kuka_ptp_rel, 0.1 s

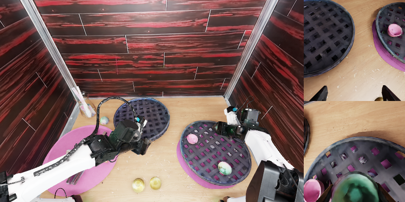R joints -21 84 58 -30 -26 -6, 366 -362 139, 63 22 -74, -1 -96 -29, 58. L joints -49 75 61 -30 -8 -16, 266 38 198, 57 -44 -70, -52 -85 11, 76. Camera -75 -27 796, 70 3 -71, 2 -100 -3

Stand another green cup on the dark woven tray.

R: PTP_REL {A1 -0.95, A2 0.93, A3 -1.82, A4 3.84, A5 1.32, A6 -1.08}
R: GRIP(55.4)
L: PTP_REL {A1 -0.06, A2 0.00, A3 0.04, A4 -0.13, A5 -0.12, A6 -0.04}
L: GRIP(76.4)
